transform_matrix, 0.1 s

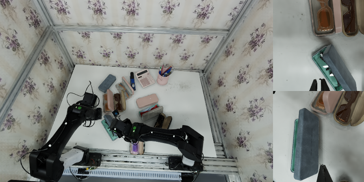R 188 99 123, 50 38 -78, 61 -79 0, 0. L 237 239 142, 32 -11 -94, 7 -99 14, 4. Camera -121 -2 995, 54 1 -84, 4 -100 1
right matrix: 0.618 0.607 0.499 0.188 0.472 -0.795 0.382 0.099 0.629 -0.001 -0.778 0.123; gripper: 0.000
left matrix: 0.944 0.066 0.324 0.237 0.108 -0.988 -0.113 0.239 0.313 0.142 -0.939 0.142; gripper: 0.004

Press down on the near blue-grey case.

right matrix: 0.618 0.612 0.493 0.187 0.480 -0.791 0.380 0.098 0.622 0.002 -0.783 0.121
left matrix: 0.944 0.085 0.318 0.221 0.138 -0.979 -0.148 0.236 0.299 0.183 -0.937 0.121; gripper: 0.005
